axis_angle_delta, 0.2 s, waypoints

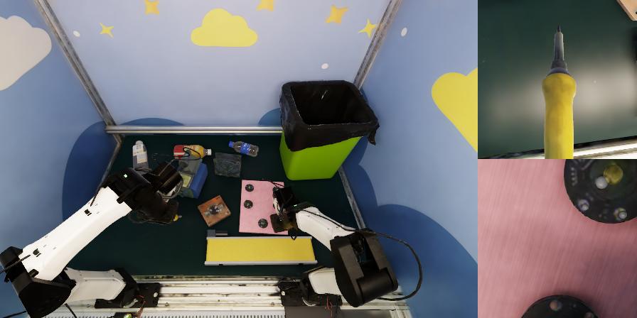R 245 -232 22, 28 7 -96, 23 -97 0, 39. L 184 168 212, 14 -3 -99, -18 -98 0, 14. Camera -121 -53 879, 64 -2 -77, -1 -100 1

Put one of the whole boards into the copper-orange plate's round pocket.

right position: 0.0 0.0 0.0; rotation: 0.09 -0.30 0.95 0.2; gripper: 3.0
left position: 0.0 0.0 0.0; rotation: 0.63 0.78 0.01 0.1; gripper: 0.0
